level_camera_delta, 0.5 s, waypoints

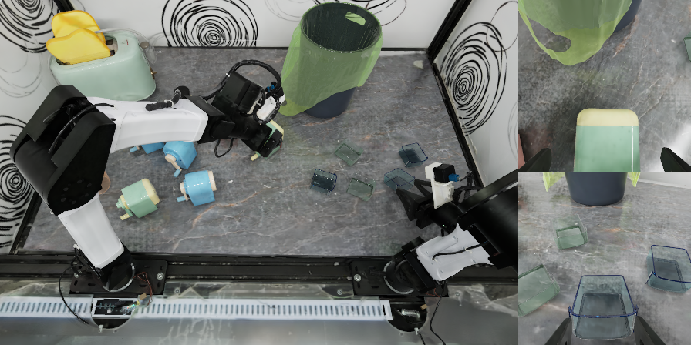R 364 662 329, -39 41 82, 91 2 42, 53. L 16 621 470, 48 76 44, 68 -1 -73, 92. Camera 703, 0 87 49, 100 0 0

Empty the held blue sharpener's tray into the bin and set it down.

R504520500498500497496 L502534500499502501501
